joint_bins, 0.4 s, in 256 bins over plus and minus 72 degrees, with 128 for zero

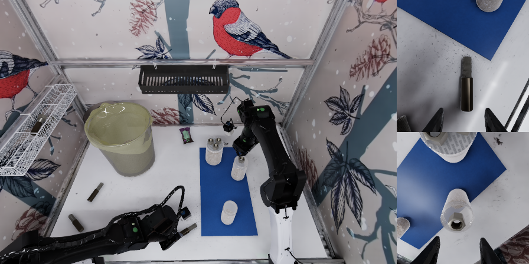R joints 12 128 139 -94 1 -35, 433 -223 198, 12 2 -99, 70 -71 7, 49. L joints -60 72 34 -20 0 -2, 151 47 72, 28 -45 -85, -85 -53 0, 48. Camera -83 -33 894, 67 0 -75, 0 -100 0

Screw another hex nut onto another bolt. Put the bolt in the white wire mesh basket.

128 130 127 128 128 113 134 127 132 129 128 128 128 130
